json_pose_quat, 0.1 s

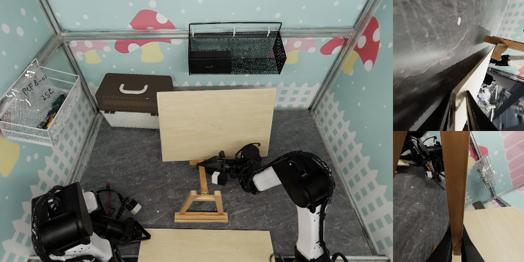R 315 27 144, 1 100 -2, 55 1 83, 12. L 96 221 29, -9 -82 -57, 7 -58 81, 26. Camera -122 44 880, 64 0 -77, 0 -100 0
{"right": {"position": [0.315, 0.027, 0.144], "rotation": [0.197, -0.210, -0.683, -0.671], "gripper": 0.012}, "left": {"position": [0.096, 0.221, 0.029], "rotation": [0.460, 0.886, 0.011, -0.058], "gripper": 0.026}}

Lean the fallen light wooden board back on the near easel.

{"right": {"position": [0.325, 0.026, 0.128], "rotation": [0.221, -0.247, -0.674, -0.660], "gripper": 0.000}, "left": {"position": [0.097, 0.221, 0.029], "gripper": 0.025}}
